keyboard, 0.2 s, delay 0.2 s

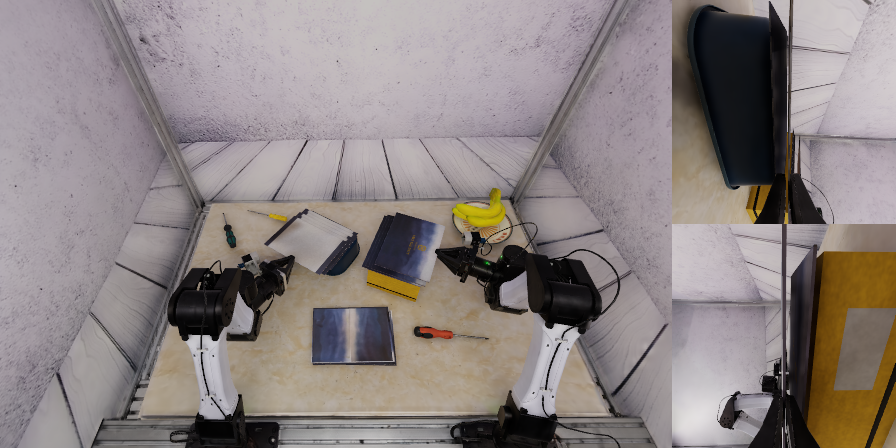R 281 771 565, -88 2 47, 2 100 -1, 2. L -146 793 562, 55 8 83, 4 -100 7, 2. Camera 880, -1 75 66, 100 2 0

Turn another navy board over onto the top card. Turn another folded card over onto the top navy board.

R> a20 r24 s27 i6 e2 l8 x2 L> a3 r23 s13 i2 j9 x2
